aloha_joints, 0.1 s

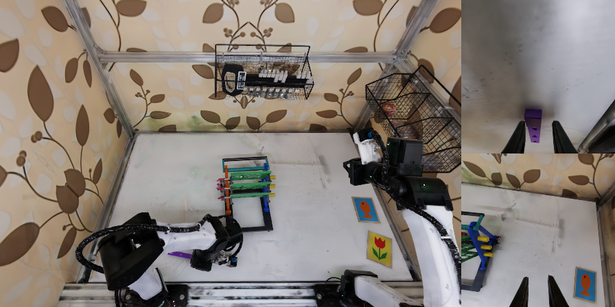R joints -4 61 76 -55 -10 -10, 299 -293 321, 76 14 -64, 18 -98 0, 19. L joints -60 90 43 -59 -12 39, 115 178 23, 4 33 -94, -99 17 1, 27. Camera -130 63 898, 63 0 -77, 0 -100 0
[-1.044, 1.564, 0.751, -1.035, -0.218, 0.676, 0.29, -0.069, 1.072, 1.335, -0.964, -0.183, -0.168, 0.20]

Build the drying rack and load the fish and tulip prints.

[-1.030, 1.580, 0.744, -0.997, -0.222, 0.688, 0.30, -0.069, 1.072, 1.335, -0.964, -0.183, -0.168, 0.20]
